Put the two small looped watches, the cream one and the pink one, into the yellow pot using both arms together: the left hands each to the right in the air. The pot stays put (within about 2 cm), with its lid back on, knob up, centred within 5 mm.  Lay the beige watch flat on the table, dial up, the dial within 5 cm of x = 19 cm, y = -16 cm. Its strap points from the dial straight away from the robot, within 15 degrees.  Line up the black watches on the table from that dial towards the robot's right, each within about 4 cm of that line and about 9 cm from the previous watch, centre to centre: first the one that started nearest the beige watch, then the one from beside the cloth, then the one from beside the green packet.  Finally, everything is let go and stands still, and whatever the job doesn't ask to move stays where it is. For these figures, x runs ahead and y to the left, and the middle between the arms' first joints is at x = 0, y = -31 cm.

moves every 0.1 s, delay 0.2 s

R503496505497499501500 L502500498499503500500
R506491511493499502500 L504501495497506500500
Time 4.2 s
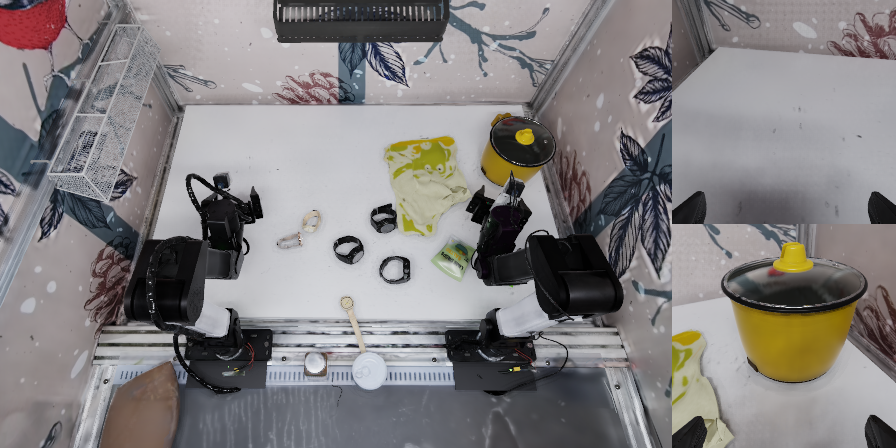C563 R605705378538523589592503460093 L433709382488533594599499513093

R511481521488498504500 L509502490495512501500
R514473529483497505500 L512502486493516501500
R511485522482496505500 L511504487493516502500
R510497518476495507494 L514507485491518502494
R509505515471494508494 L516511483489520502494
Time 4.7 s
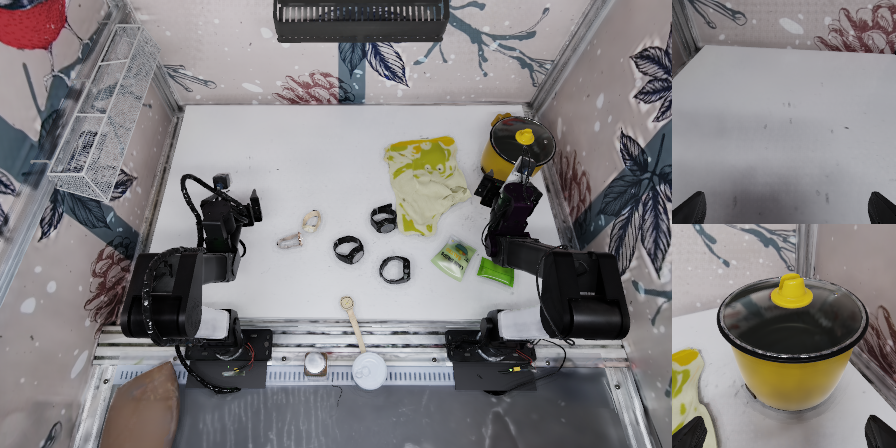C563 R609695387537529588592503460093 L434708380496535594600499504093

R509501514475495507488 L515510484490519502488
R509495517476495508488 L517508484490520502488
R509500515473494508488 L519508483490522503488
R508502513475495507488 L517504486492520503488
R509496514476495507488 L516500487493521503488
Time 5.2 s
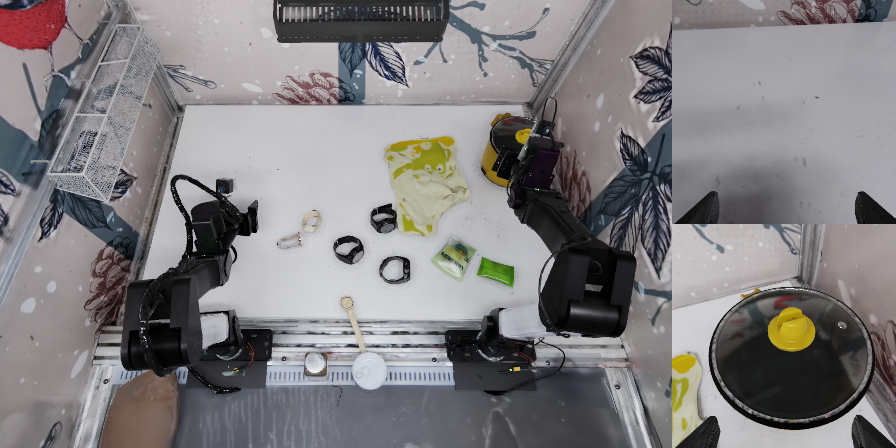C563 R615688397531551580593502463075 L438710374514545588599499485076

R509495512474494507488 L517499487493522503488
R509496511477495507491 L515498488494519502489
R510498511475495507495 L517498485493522503493
R509504509471494508500 L518499482492524503500
R506512509473494507500 L519499480492526504500
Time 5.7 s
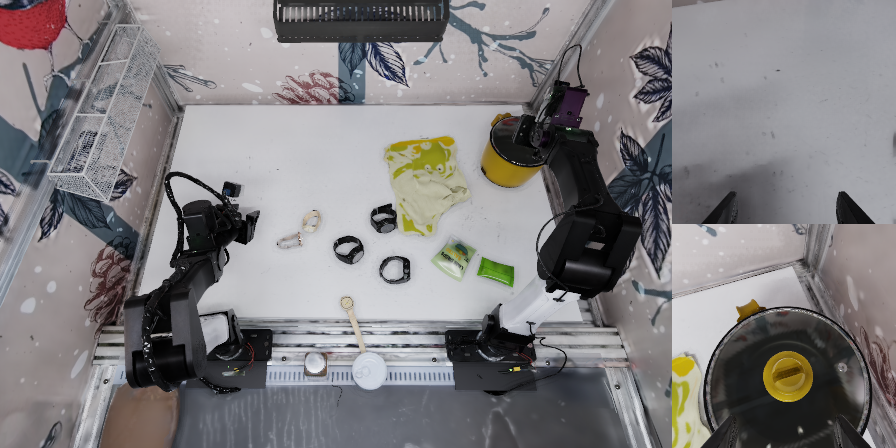C563 R621681409523570567594501466056 L442712369531554578593499464055

R503522500476495507500 L521499477492528505500
R497526485480496506500 L522501474491528505500
R496518484486497504500 L521502473491529505500
R498509487492498502500 L520503473491528506500
R499503493496499501500 L520504472491528506500
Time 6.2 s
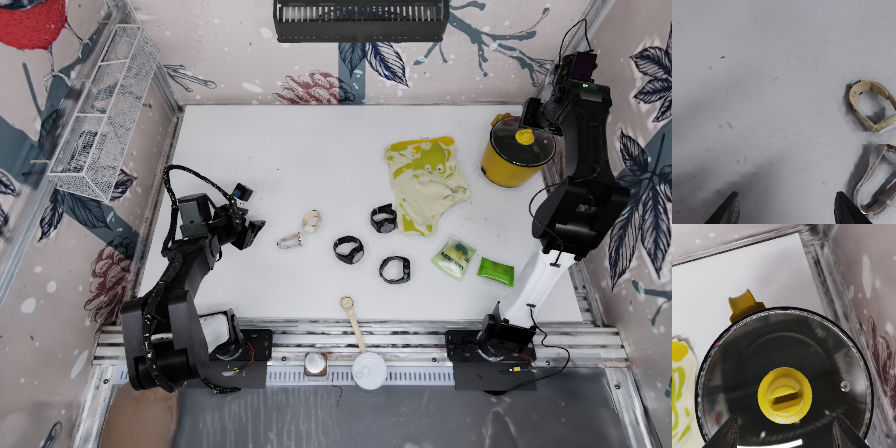C563 R624684415515585550595500470055 L448712363547563562580501439054

R501500496 L521503471491529506500
R501499498 L522502470491530506500
L523505474492530506500
L521507477493528506500
R501503500 L515506483494521504500
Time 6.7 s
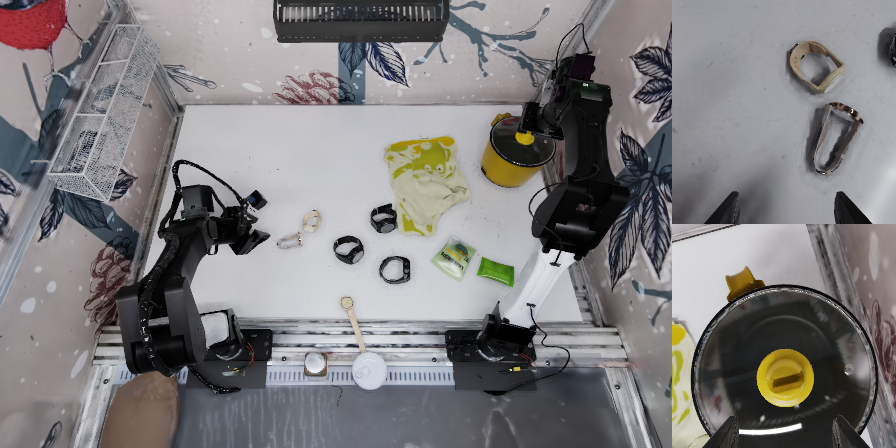C563 R623685413514588546596500471055 L453713355555574539557501418054

R500504500 L511506488496517504500
R500503500 L508505493497514504500
L508506495497514504500
L507506496497513504500
L506504496497510503500
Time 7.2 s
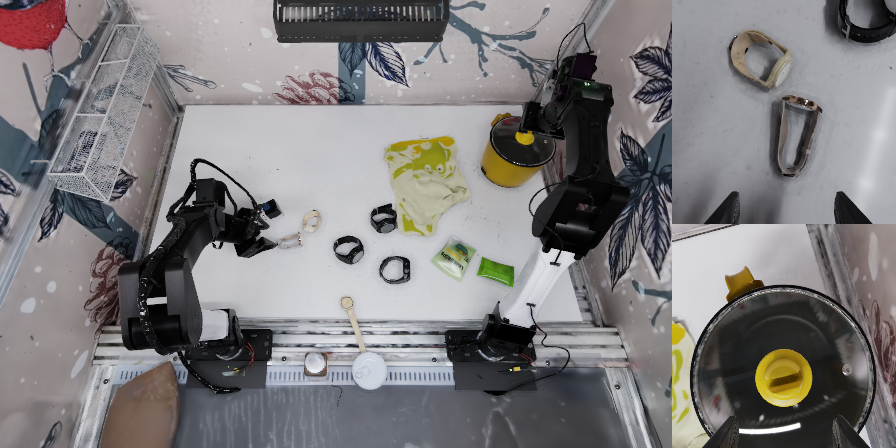C563 R623685413513588546596500471055 L458717352558579522536500407054

L506503496497510503500
L506504496497510503500
L505503497497508502500
L503501496497506501500
L502498495498504500500
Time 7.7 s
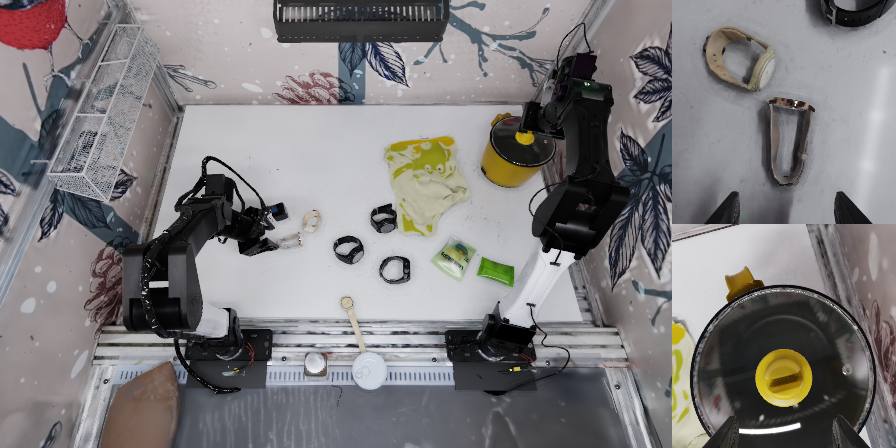C563 R623685413513588546596500471055 L459719352556582514525500403054

L502497496498503500500
L502497495497502500500
L502497495497502500500
L502498496
L502499497
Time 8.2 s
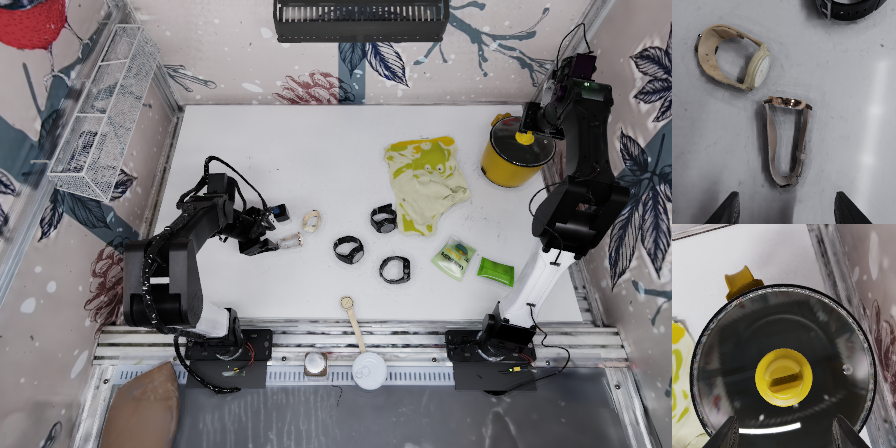C563 R623685413513588546596500471055 L459720352555583512522500402054

L501501497
L501500499
hold
hold
hold
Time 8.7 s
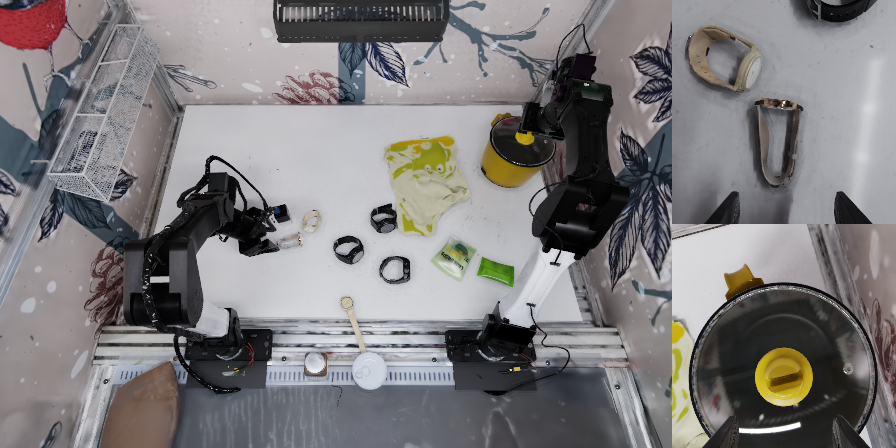C563 R623685413513588545596500471055 L460719350555583510521498402054

R501504504 L500505503
R501509508 L500509505
R502520513 L505519507
R503529517 L511526509502501499500
R503528516 L514527507
R502521513 L513526505
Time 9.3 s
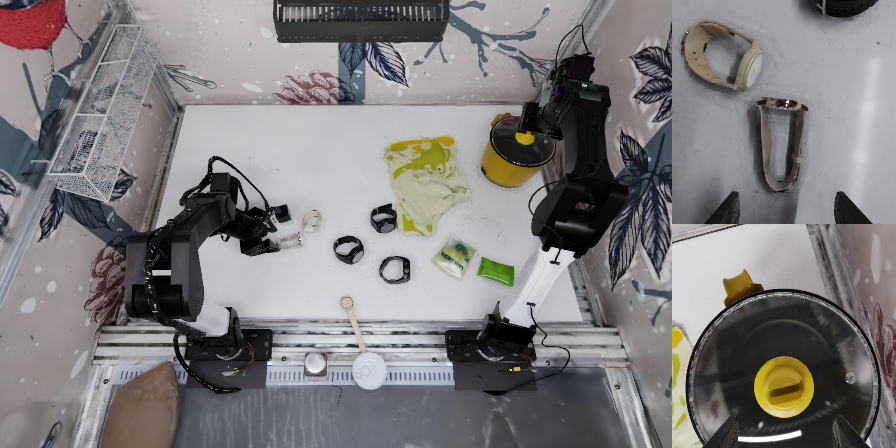C563 R624688415513588546596500471055 L461722352555583508520497402054

R501509509501499500494 L509517505502498498500
R500501506502499500494 L506511506502497498500
R500499504501499500488 L503507503501497499494
R500500502501500500488 L502504501500497499494
R500500502500500500488 L501504498499498499488
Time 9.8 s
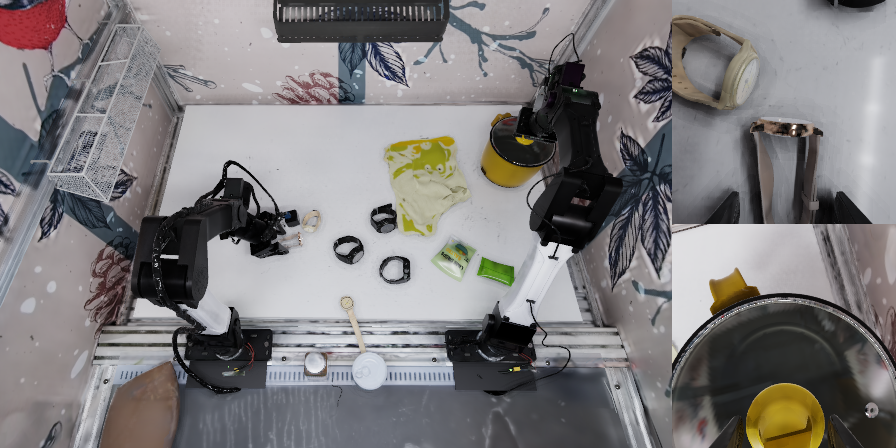C563 R625694418513588545596500471047 L465729353556583509518498402053

R500501501500500500488 L500504497499498499488
R500501501500500500488 L500504496499498499488
R500500501500500500488 L500504496499498499488
R499500501500500500488 L500503497499498499488
R499500501500500500494 L500502497499499499488
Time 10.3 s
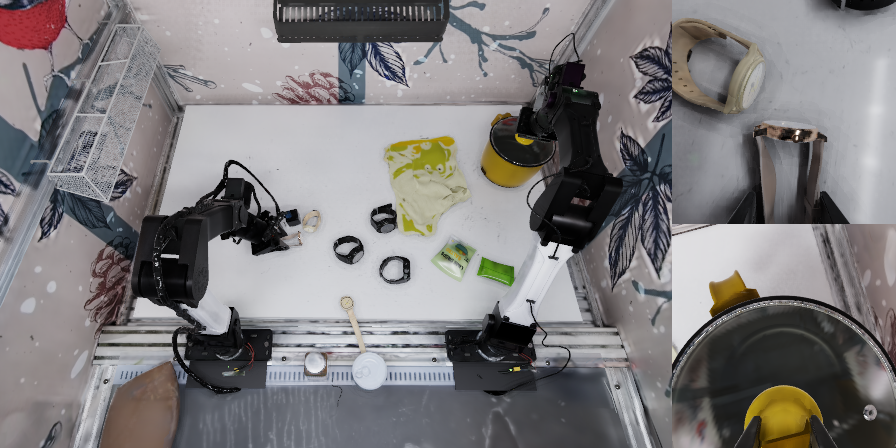C563 R625694418513588546596500471028 L465730354556582510519499402033

R499500501500500500494 L500502497499499500488
R499500501500500500494 L499502496499500500494
R499500501500500500504 L499502497499500500494
L499492496498500500494
L500482496498500500504
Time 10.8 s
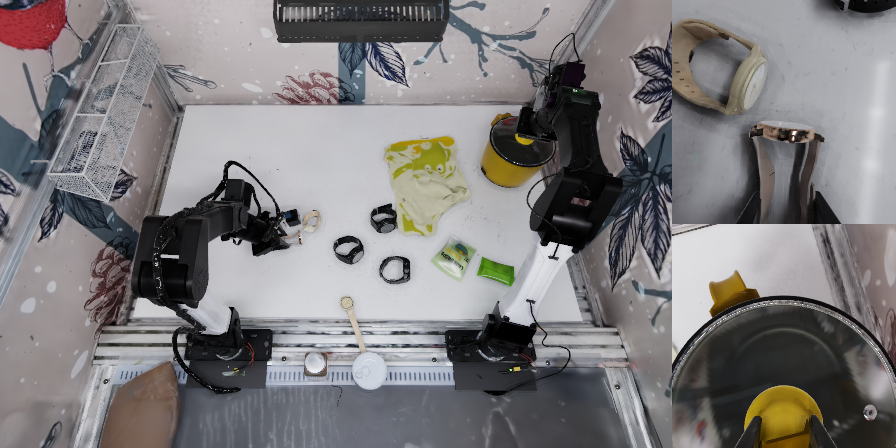C563 R625694418513588546596500471028 L465730354557582511520499402028

L500470496
L500460500
L499463505
L499475503
L499488500
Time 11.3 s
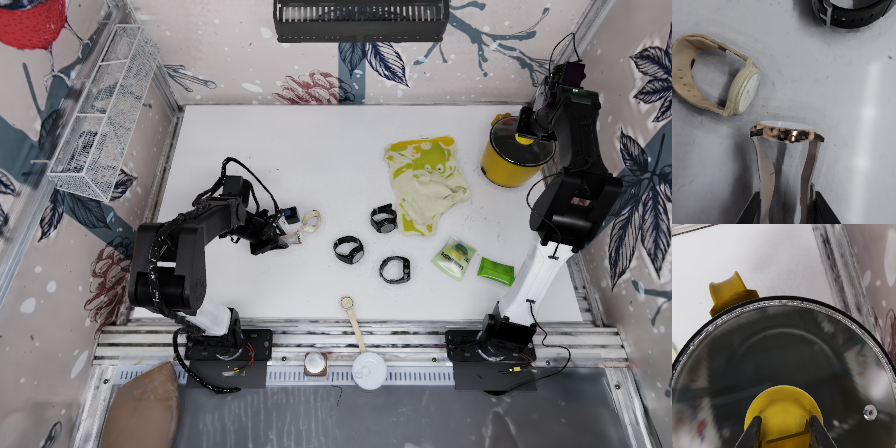C563 R625694418513588546596500471028 L465724353557582509520497402028

R500497500 L500492500
R500494500 L500491503
R500487499 L500491504
R500482499 L500491505503501500500
R500478498 L500491506503501500500
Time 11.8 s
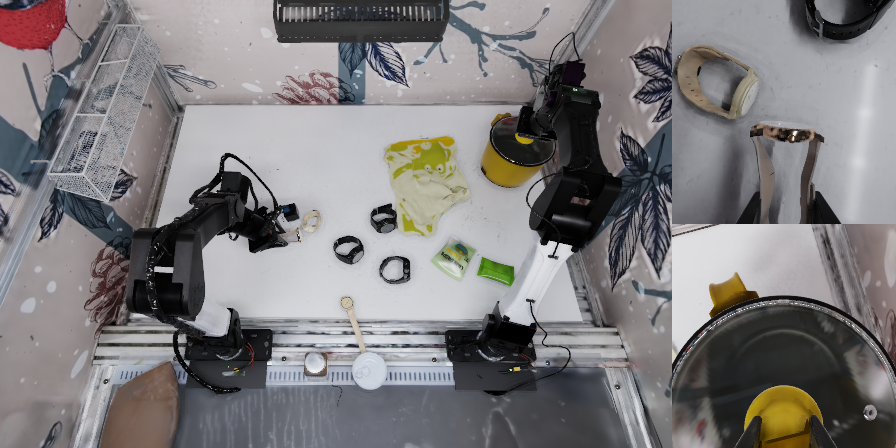C563 R625694419513588545596500471028 L465722352557582507520495402028

R500476498 L500492505503501500500
R500476498 L500495503
R500475500503500499500
R501476500504500499500
R501475501504500499500
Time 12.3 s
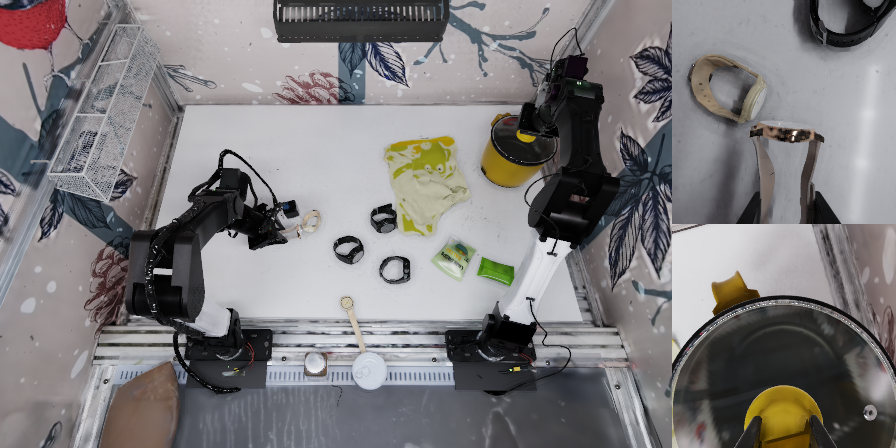C563 R625692418512590543596500471028 L465719353557582509520497402028

R500475500504500499500
R500476501504500499500
R500480501504500499500
R500484500504500499500
R500486500504500499500
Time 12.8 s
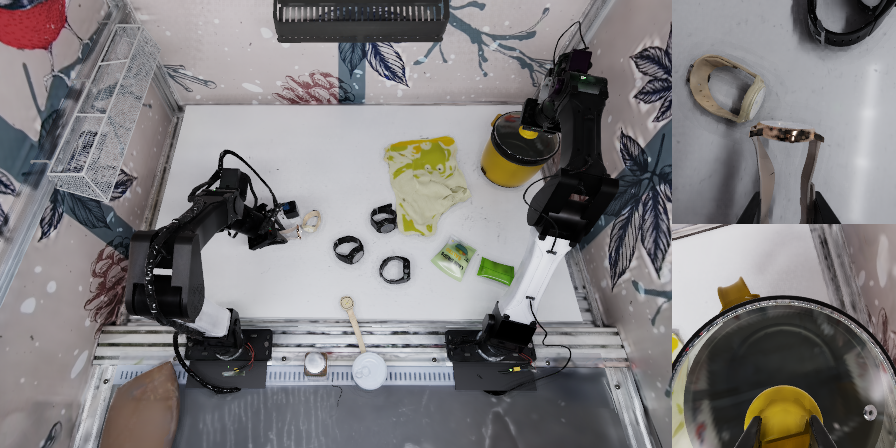C563 R625689418512590543596500471028 L465719353557582509519497402028

R501485501504500499500
R501485501504500499500
R500486501504500499500
R500486501504500499500
R500486501504500499500
R501486501504500499500
R500487501504500499500
R500487501504500499500
R500488501503500499500
R500492501
hold
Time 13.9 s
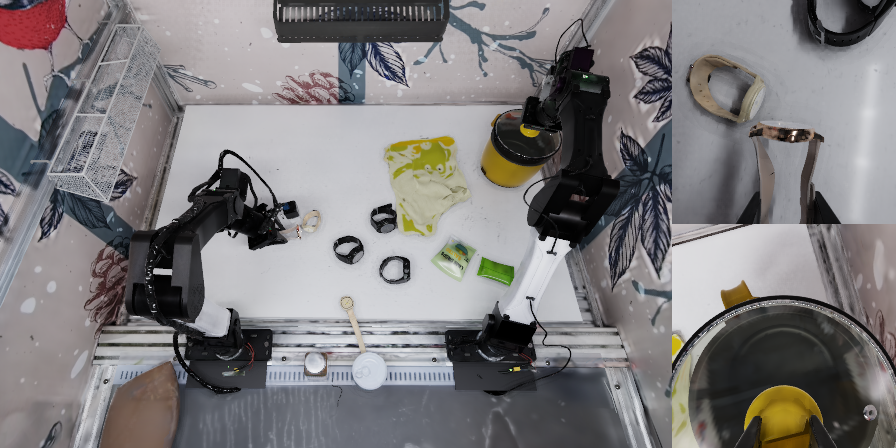C563 R625686418513589544596500471028 L465719353557582509519497402028

hold
R501503500
R501504500
R500504500
R500505499
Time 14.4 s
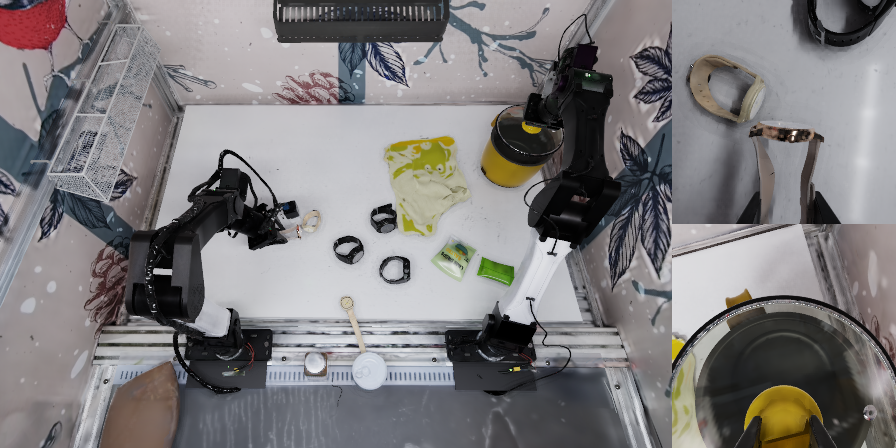C563 R625684419513588546596501471028 L465719353557582509519497402028

R500505499
R500505499
R499505499
R499505500
R500505500
R500505500
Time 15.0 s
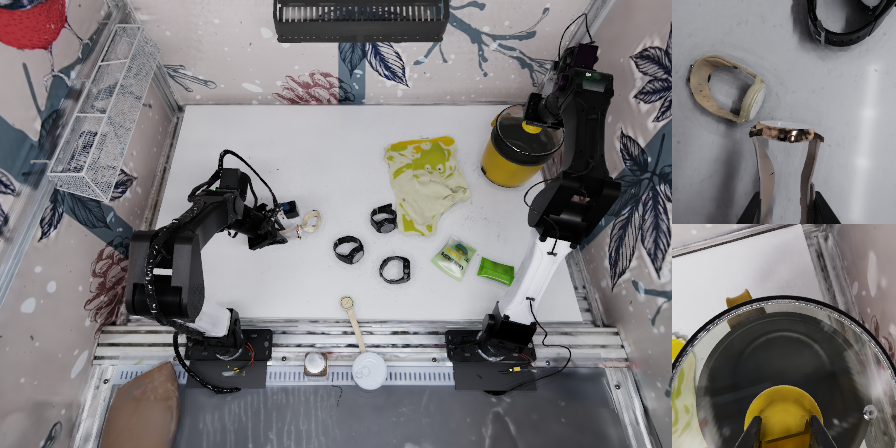C563 R625684418513588546596501471028 L465719353557582509519497402028

R499504492499498500500 L505497504501500497500
R496504484499496500500 L510493509502501493500
R493503469499492500500 L517488515502502488500
R491492460502489499500 L523484518502503484500
R492480459507488499500 L526482519502503481500
R494475461509487498500 L528480518502503480500
R493480463509486498500 L530480518502504479500
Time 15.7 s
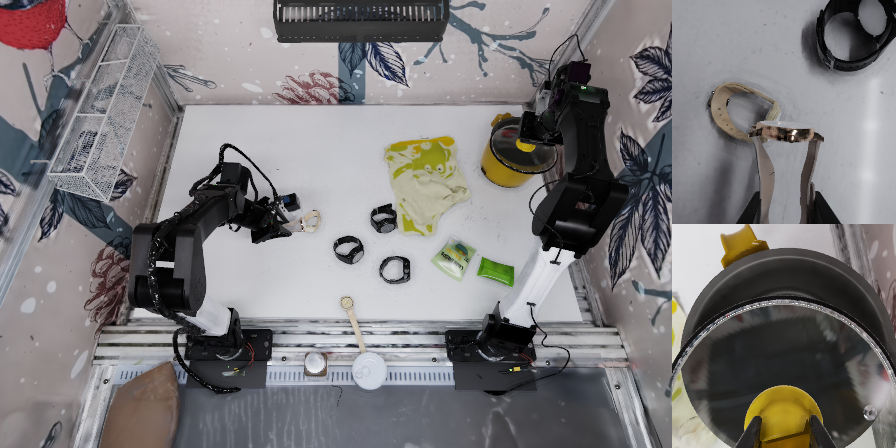C563 R622690407509592539597501477028 L469716358564576510517498402028

R491489463506486499500 L530479518502504479500
R490495461504486500500 L530479518502504479500
R489496460504485500500 L529479518502504479500
R489495458504485500500 L528478518501504479500
R490494471504488500500 L521483512500503484500
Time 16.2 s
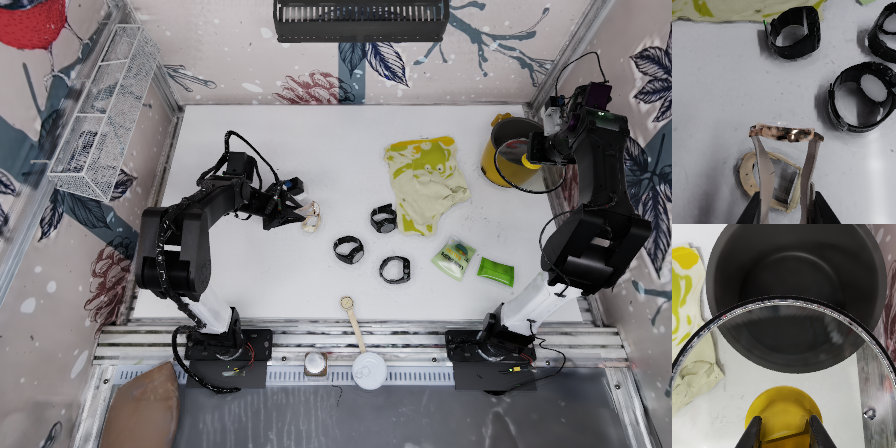C563 R619686391503590544600501491028 L478710366579560510513499401028

R489495471504488500500 L521482513500503483500
R488499467502487501500 L523481514501503482500
R487504458501486501500 L526480517501504480500
R487513460501485501500 L524481516501504482500
R486525465501483502500 L521480516501504483500
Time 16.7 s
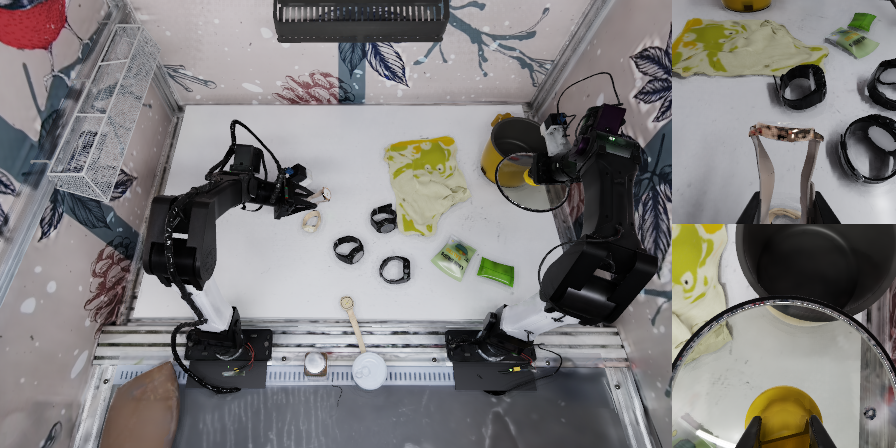C563 R616684377499588547600500503028 L486705372590543508510498401028

R487526477500485502500 L515483511501503487500
R491533490501485502500 L510488506501502491500
R493535499503486501500 L506492502500502495500
R495540502504486502500 L504496500500502497500
R495544502503488502500 L503499499
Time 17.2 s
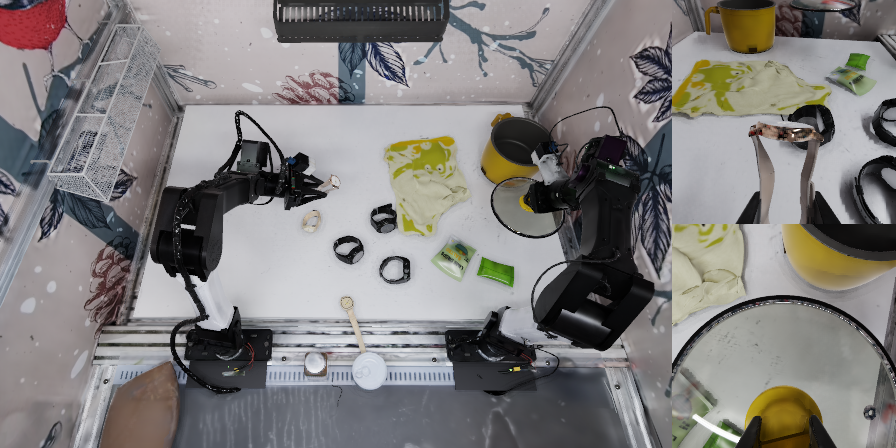C563 R614693366492590544598501517028 L492700377595530507508498400028

R496546504504489502500 L503500499
R496544504503490502500 L502501499
R496543504503492502500
R496542504504495502500
R496537504504496502500
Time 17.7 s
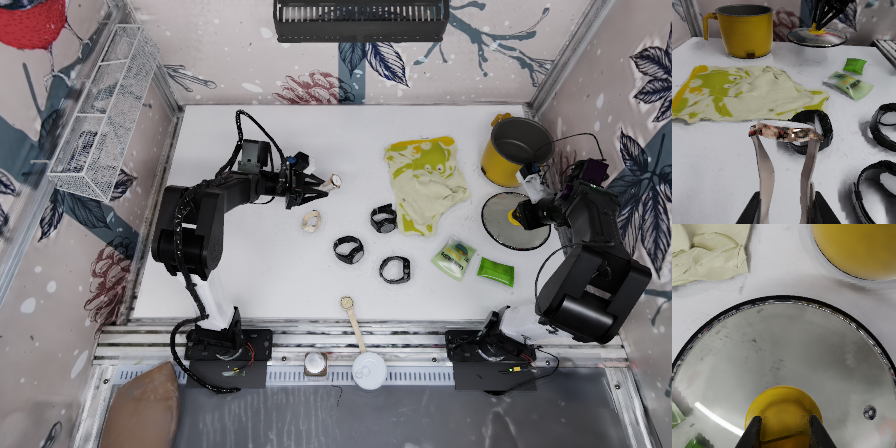C563 R613709365487590543596501528028 L493700377596528505506498400028

R495532502503497503500
R496521503503497503500
R496515502503498503500
R495510500502498503500
R493509497501498504500
